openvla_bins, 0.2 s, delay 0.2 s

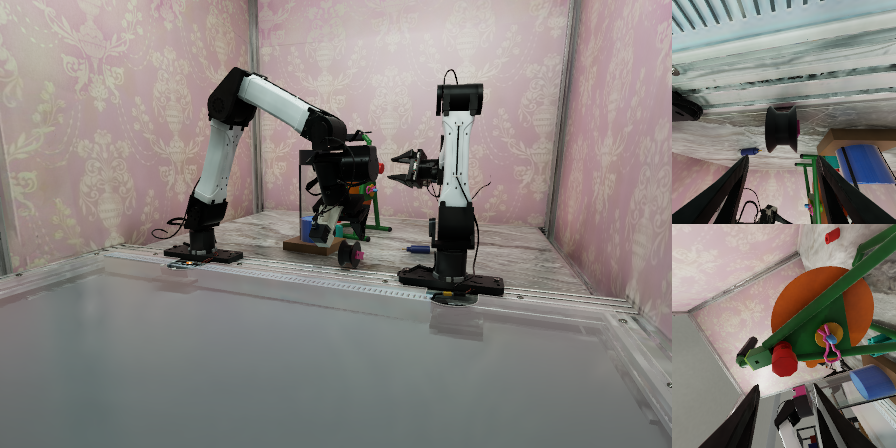R 173 -167 1177, -87 -9 49, -20 96 -18, 51. L 25 22 894, 23 81 54, -88 -6 48, 69. Camera 273, 0 -98 -19

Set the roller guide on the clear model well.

128 128 128 128 128 128 141 128 128 128 128 128 127 190
